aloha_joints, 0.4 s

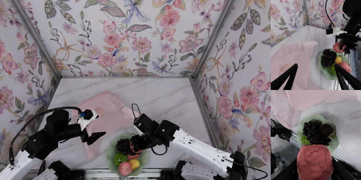R joints 54 65 57 -60 -12 37, 118 -78 162, 5 42 -91, 35 -86 -38, 62. L joints -32 41 44 -31 27 13, 181 103 257, 43 -79 -42, -88 -48 1, 93. Camera -127 -62 884, 64 -1 -77, 0 -100 1
[-0.555, 0.722, 0.767, -0.541, 0.468, 0.231, 0.99, 0.945, 1.139, 0.999, -1.039, -0.203, 0.639, 0.66]

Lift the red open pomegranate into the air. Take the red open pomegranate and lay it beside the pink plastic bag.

[-0.555, 0.722, 0.767, -0.541, 0.468, 0.231, 1.00, 0.723, 1.231, 0.963, -0.715, -0.629, 0.652, 0.59]
